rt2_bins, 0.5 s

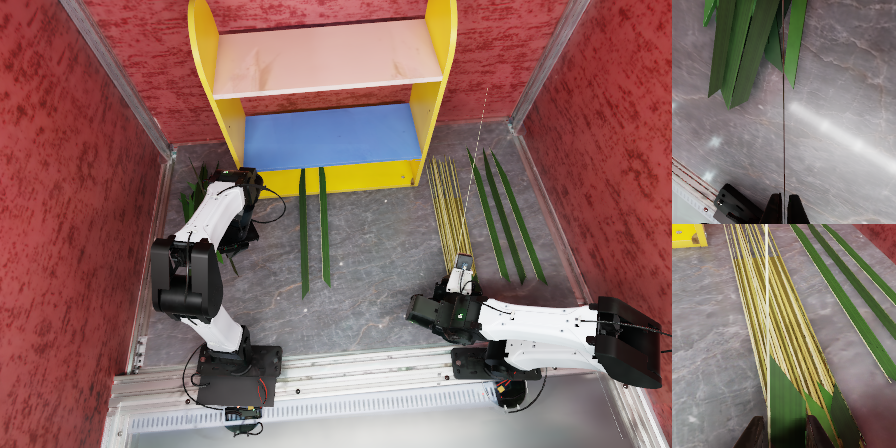R 188 -223 82, 82 -27 -51, -24 -96 12, 21. L 240 339 108, -19 35 -92, 44 -81 -39, 2. Camera -150 47 968, 48 3 -88, 1 -100 -2

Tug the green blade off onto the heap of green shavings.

0 130 115 118 150 183 146 255 131 168 110 133 137 99 255
